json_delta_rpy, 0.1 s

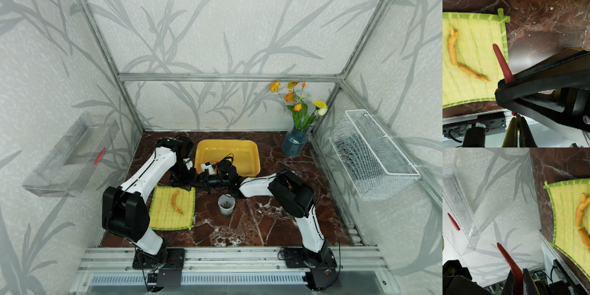R 269 193 152, 0 99 -15, -22 -14 -97, 8. L 234 192 170, -13 -17 -98, 1 -99 17, 2. Camera -128 59 868, 64 -1 -76, 0 -100 0

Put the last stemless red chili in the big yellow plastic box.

{"right": {"position": {"x": 0.2, "y": -1.0, "z": -1.0}, "rotation": {"roll": -0.4, "pitch": 0.4, "yaw": -0.1}, "grip": 0.05}, "left": {"rotation": {"roll": 0.1, "pitch": 0.2, "yaw": 0.8}, "grip": 0.00}}
